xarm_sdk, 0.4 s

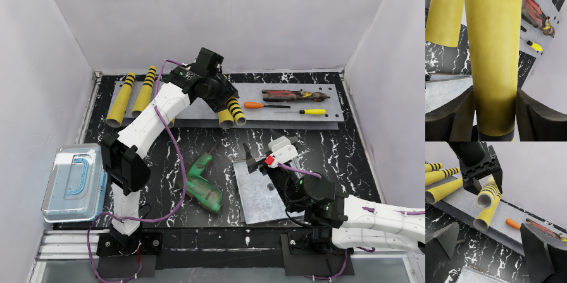R 197 -84 327, 89 42 15, 38 -89 27, 72. L 396 -18 248, 53 -39 -75, 39 -67 63, 43. Camera -174 33 940, 51 1 -86, 0 -100 -1
right.set_servo_cartesian([196.9, -83.9, 326.8, 60.3, -72.1, 143.9])
right.set_gripper_position(678)
left.set_servo_cartesian([396.2, -17.6, 248.5, 140.0, -11.8, 40.1])
left.set_gripper_position(403)

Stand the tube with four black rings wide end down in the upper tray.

right.set_servo_cartesian([199.7, -94.0, 330.3, 58.5, -69.3, 141.4])
right.set_gripper_position(680)
left.set_servo_cartesian([339.1, -54.2, 281.9, 134.9, 9.8, 41.4])
left.set_gripper_position(0)
